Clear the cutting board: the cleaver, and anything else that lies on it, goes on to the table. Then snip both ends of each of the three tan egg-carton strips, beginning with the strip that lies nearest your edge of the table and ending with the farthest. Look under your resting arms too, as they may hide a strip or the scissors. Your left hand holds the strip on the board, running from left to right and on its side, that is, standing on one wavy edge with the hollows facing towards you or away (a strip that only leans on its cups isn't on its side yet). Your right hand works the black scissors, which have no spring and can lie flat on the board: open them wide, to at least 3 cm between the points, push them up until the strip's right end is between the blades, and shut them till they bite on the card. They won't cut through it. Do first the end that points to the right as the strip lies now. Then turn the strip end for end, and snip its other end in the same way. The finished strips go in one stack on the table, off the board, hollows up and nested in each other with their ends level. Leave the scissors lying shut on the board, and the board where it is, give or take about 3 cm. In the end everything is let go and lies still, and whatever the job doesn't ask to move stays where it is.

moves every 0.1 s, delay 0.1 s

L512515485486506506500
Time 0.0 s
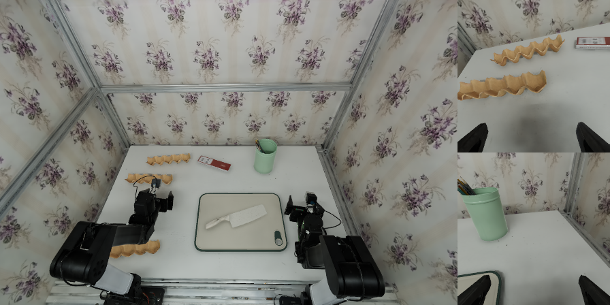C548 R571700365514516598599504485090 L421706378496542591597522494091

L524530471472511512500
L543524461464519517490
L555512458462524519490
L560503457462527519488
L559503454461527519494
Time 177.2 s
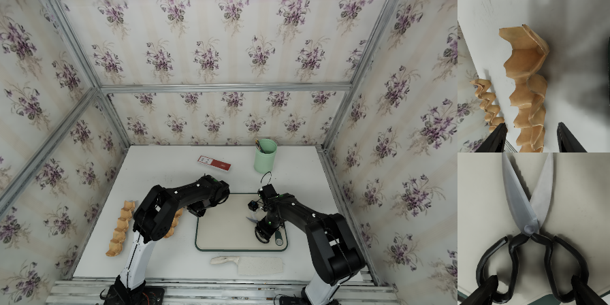C548 R536726340492599505570502571075 L447719366433571520567570476052

L488518503501499500488
L494511502501500500493
L498507502
L500504503
L500503502
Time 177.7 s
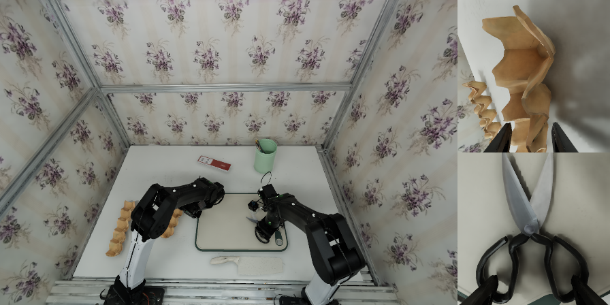C548 R536726340492599505570502571075 L444722366433572519568570477040

L500502502
L500502501
L500502501
hold
hold
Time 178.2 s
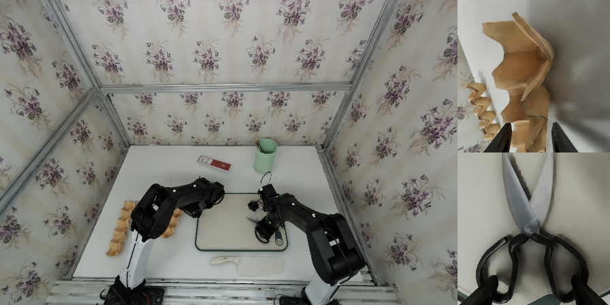C548 R536726340492599505570502571075 L444723367433571520568570477040

hold
hold
hold
L500501499500500500488
L500501500500500500488
L500501500500500500484
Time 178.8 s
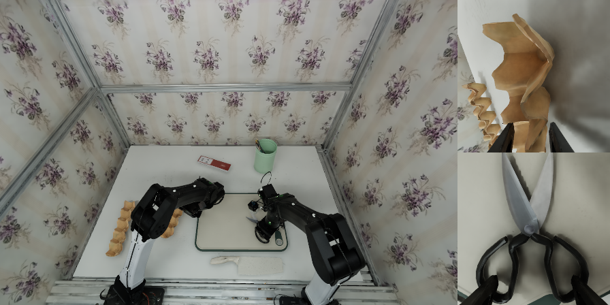C548 R536726340492599505570502571075 L444723367433571520568570477029

L500501500500500500490
L500501500500500500488
L500501500500500500493
L500501500499500500492
hold
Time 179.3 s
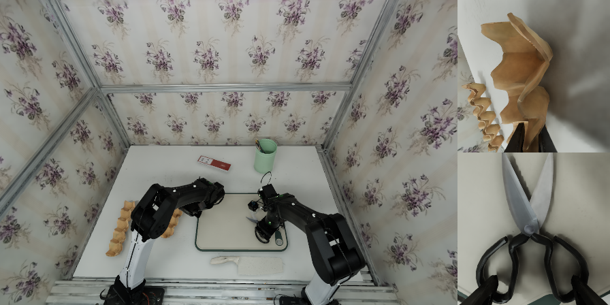C548 R536726340492599505570502571075 L444723367433571520568570477011

L499501500499500501489
L499501500499500501489
L499501500499500500490
L499501500499500500490
L499501500500500500490
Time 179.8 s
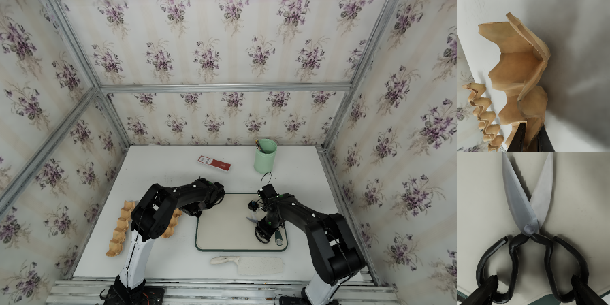C548 R536726340492599505570502571075 L444723367433571520568570477010

hold
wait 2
L498489494497498501490
L496478489495497502490
L501469487493492495490
L509464488493485487490
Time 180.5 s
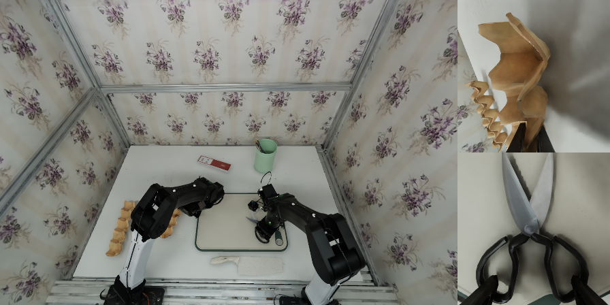C548 R536726340492599505570502571075 L443720365431571517566570475010

L521468494496476474490
L529473497497468465490
L534480501500465459491
L537483505503464457491
R499500500 L540486508506465456491
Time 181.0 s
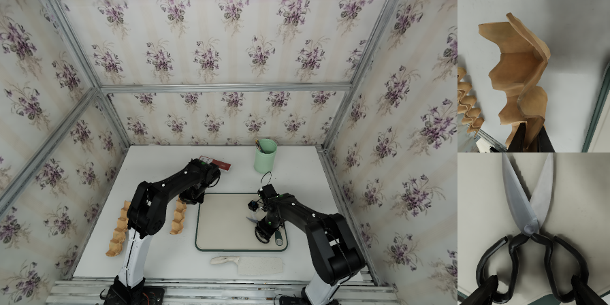C548 R536726340492599505570502571075 L450712370460591498591540502010

L543483514511465455491
R499501500 L545479520516465455491
L544479523519465456491
R499501501 L542479524523465458491
L540478528526465459491
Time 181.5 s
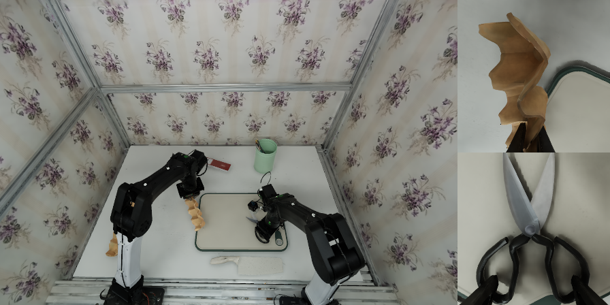C548 R536726340492600505570502571075 L458709374504600505589494545010

L537473531531464461491
R499500501 L535467537535463462491
R499500501 L534464538539462464491
R498500500 L533462538542462465491
R499501500 L533465532543464468491
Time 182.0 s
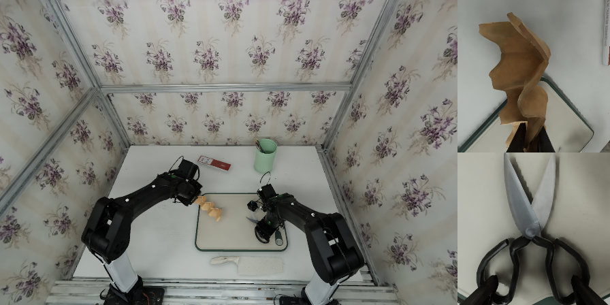C548 R536727340492599506570502572075 L462708376524587543554451568010

R499501500 L529465528544464470491
L530473522538469475491
L532479516533474480491
R499500500 L537489510523485485491
R499500500 L538505502513494490491
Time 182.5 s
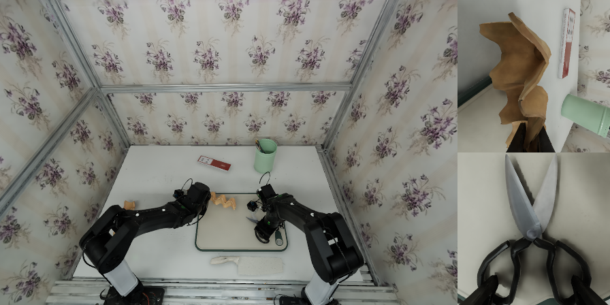C548 R535727340492599505570502572075 L473710376518561577523421557010

R499501500 L527506501507499493491
R499501500 L519502502505501494491
L512498505505500494491
R499501501 L510499504505500494491
R499500501 L508505502503501496491
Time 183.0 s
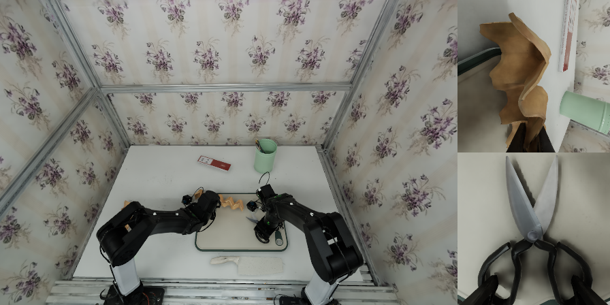C548 R535727340492599505570502571075 L478715375519559579522419555010

R499500500 L506508500502501497491
R499500500 L507504500502501497491
L506504499
L505503498
L505503498
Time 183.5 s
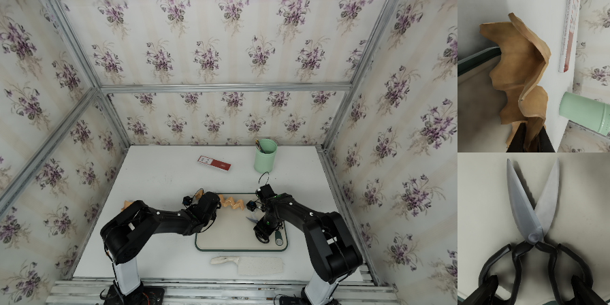C548 R535727340491599505570502571075 L478716376519557580520418554010

L505502498
L505502498
L504502499
L503502499
L502502499
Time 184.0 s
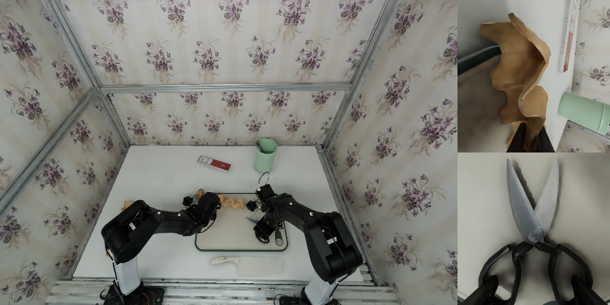C548 R535727340491599505570502571075 L478716376520556580519418553010

L502501498
L501501498
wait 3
R499501501
R497503502
R496505504
R494506506
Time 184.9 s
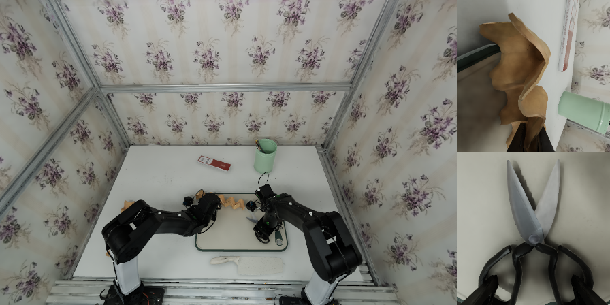C548 R534727341492600506570502572075 L479717376520556580519417553010

R494508506
R493509506
R493509506
R492508507
R490507509501501501500
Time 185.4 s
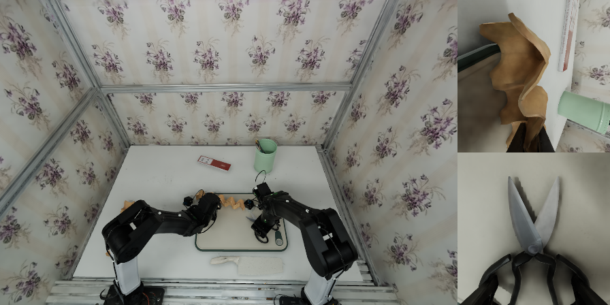C548 R532727343492600505570502572075 L479717376520556580519417553010

R488507511
R487509512502501502500
R487511513502500502500
R488512512502500502500
R488514512502500502500
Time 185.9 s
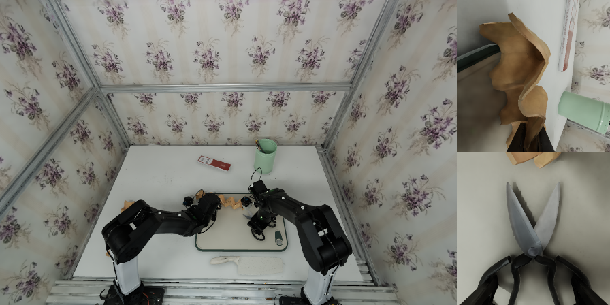C548 R529727346492599506570502571075 L479717376520556580519417553010

R488512511502500503500
R489511510502500502500
R489510510502500502500
R489510509
R491508508
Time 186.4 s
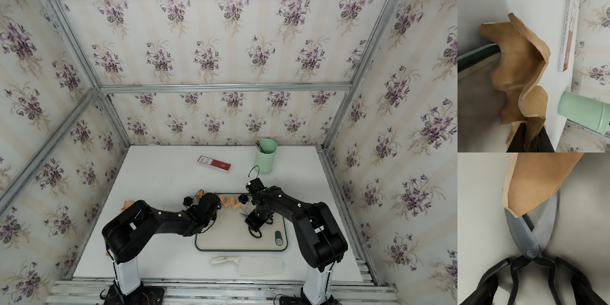C548 R525727350490599508570502572075 L479717376520556580519417553010

R494508505
R496508503
R498508501
R498507501
R500500500
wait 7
R500500500500500500486
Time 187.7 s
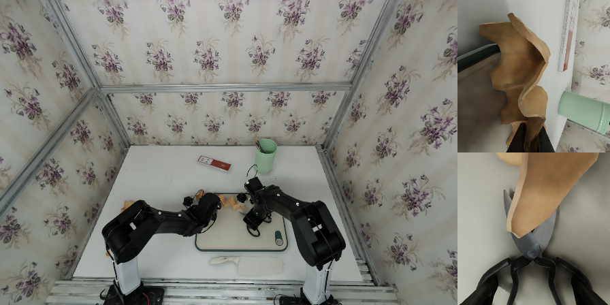C548 R524727351489599508570502572072 L479717376520556580519417553010

R500499499500500500486
R500499499500500500488
R501499499500500499495
R501499498499500499476
R502499498499500499478
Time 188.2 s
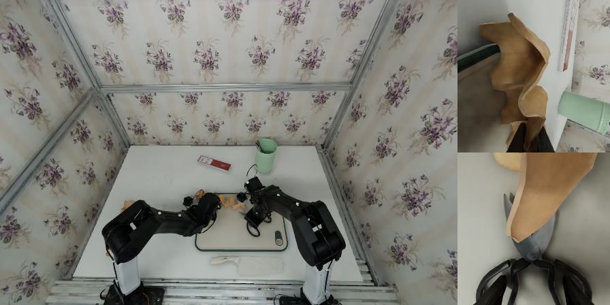C548 R524727351489599509570501571047 L479717376520556580519417553010

R501499499499500499488
hold
hold
hold
R501499499500500500482
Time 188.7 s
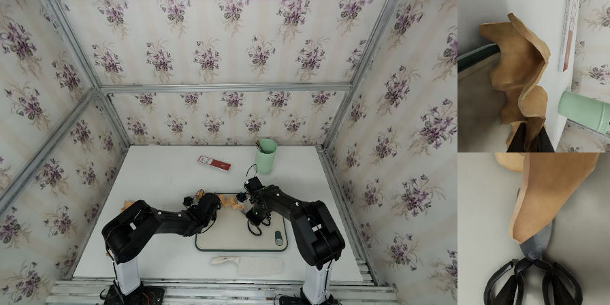C548 R524727351489599509570502571035 L479717376520556580519417553010

R501500499500500500482
R501500499500500500488
R501500500500499500489
R500500500500499500489
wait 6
R501500500500500500514
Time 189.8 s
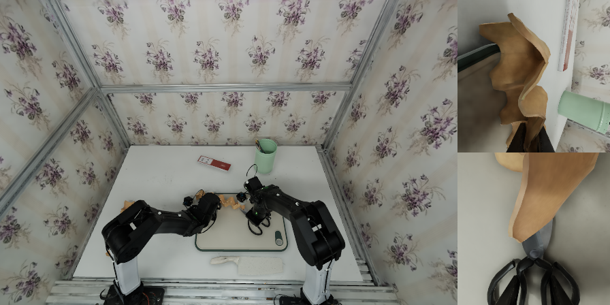C548 R524727351489599508570502571029 L479716376520556580519417553010

R501499499500500500510
R501499499500500500524 L502500500500501500491
R501499500500500500516 L504500500500503500491
R501499499500501500509 L491498502499504501491
R502499499 L478496504498505502491
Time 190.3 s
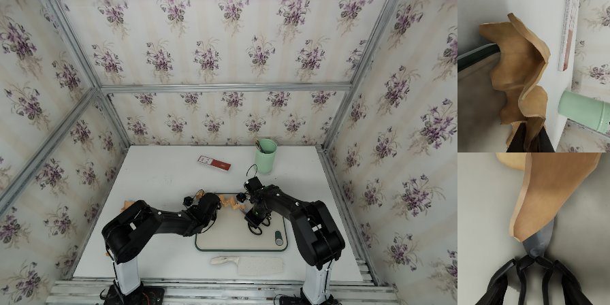C548 R524727351489599508569502572055 L479716375521556580520417553010

R506499493498503498500 L465495503495506504491
R511499488497504497500 L456492504493505505491
R512499485497504497494 L450491494486511507491
R512499485497504498495 L449490483478517509491
R509498488498504499500 L446487473472523510491
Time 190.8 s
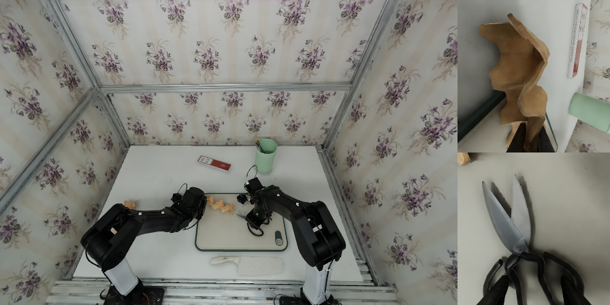C548 R526727348491599506570502572050 L461715373524570567533429563010

R506498492499503500500 L448484467468528510491
R505498495499503500491 L448478470468529513491
R504498495499503500491 L446474473470530515491
R504498496499503500471 L442474475472530520491
R503498496500503500476 L437480475473529524491
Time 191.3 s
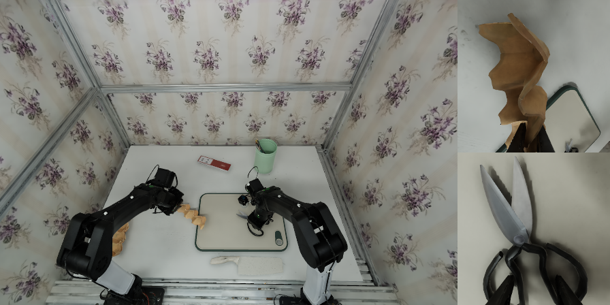C548 R526727347492600505570502572031 L439708366523594526564466568010

R503498496500503500470 L435484476473529528491
R503498497500503500482 L432483480476529530491
R502498499 L429481486480528534491
R501498500 L426480490483528536491
R500498500500501500519 L425480495488527539491
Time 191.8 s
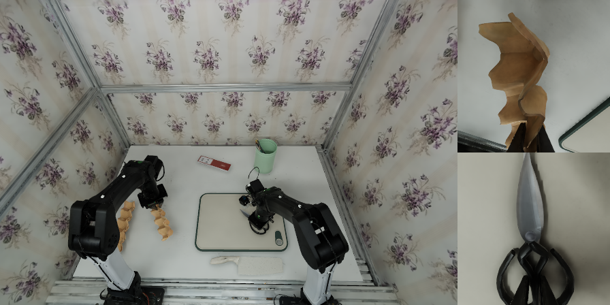C548 R527727346492600505572502570010 L418704358493599491590510542010

R500498500501500500519 L425479501492527541491
R501499498500500500516 L425479505497526543491
R502500495498499499500 L426479507500525544491
R503492493496499498500 L433481504504521540491
R504482491495499498500 L441479507510518535491
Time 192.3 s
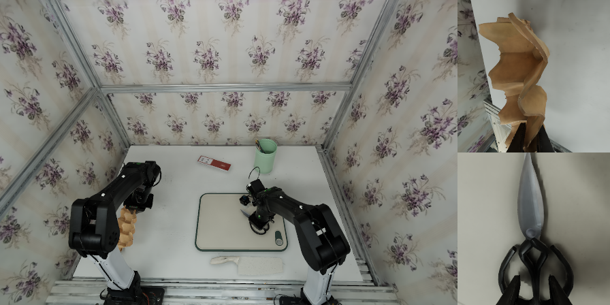C548 R528726345493600504572503569028 L396703351448584486585553500010

R512470497496503498500 L459490507512510524491
R520461506499506498500 L475501508511502514491
R540466514498514497500 L486501514512498508491
R557475517496520496500 L489497517513496506491
R568483519494524496500 L490493518513496505491
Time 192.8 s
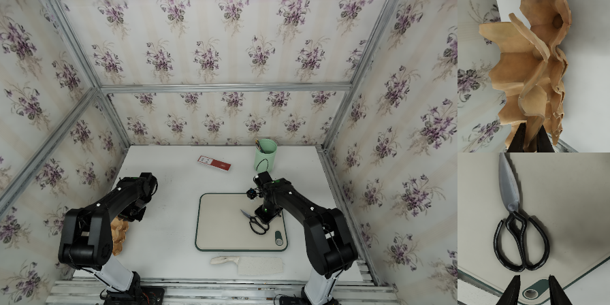C548 R539714348494600503581503559028 L389705347435576492576564490010

R569486520493524496500 L490492517512495505491
R552491520495518497500 L490492515512495505491
R536498519497512499500 L490492515511495505491
R517503510497506499500 L492492514511496504491
R504505505497501500500 L495493511508497503491
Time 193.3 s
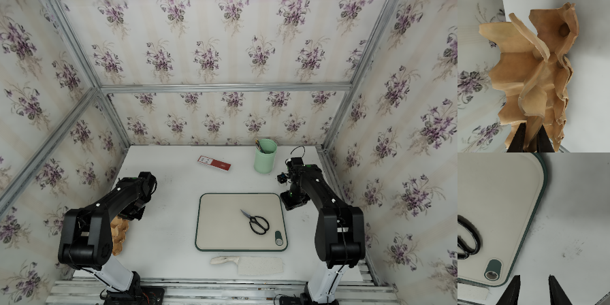C548 R561709357498600503594501534028 L387705349433574495574567494010

R499506503 L498495508506498502491
R498506503 L499495506504498501491
R498506504 L500497503
R498506504
R499505504
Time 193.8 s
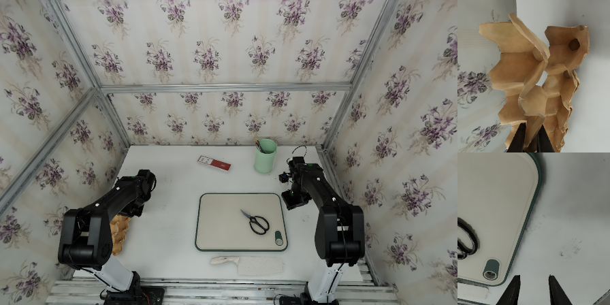C548 R561709357498600501594501534028 L387703352432573498573568501010

R499503502 L501501498
L501501498
L501501498
L501501498
L501501498
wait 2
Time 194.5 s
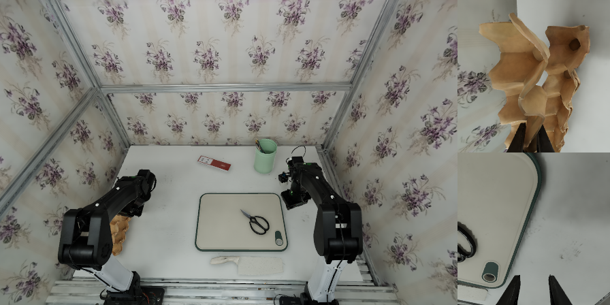C548 R561710358498600500594502534028 L387703352432573498573568500010

hold
hold
hold
L502509505502503497491
L503517510504505494491
L503525509504504495491
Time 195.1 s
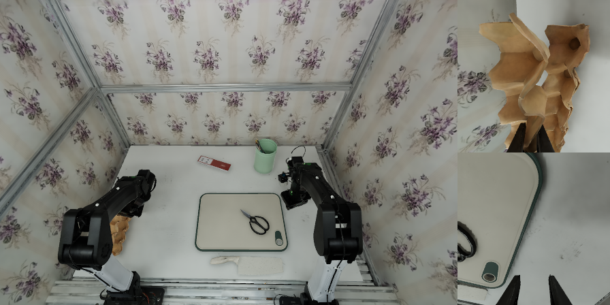C548 R561710358498600500594502535028 L387704352433574499574567500010

L501527506504503496491
L500527500501501498491
L499529495498501498491
L499522496
L499514498
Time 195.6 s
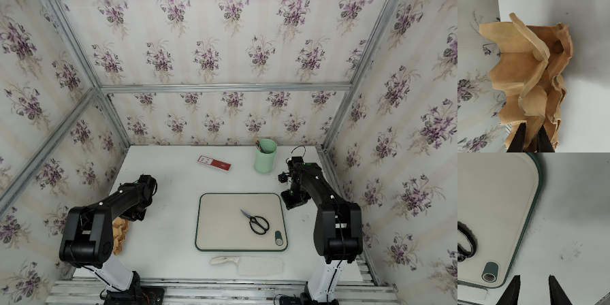C548 R561710358498600500594502535028 L387713351434575499575566498010

L500507501
L500505501
L500505499
L500505498
L500504498
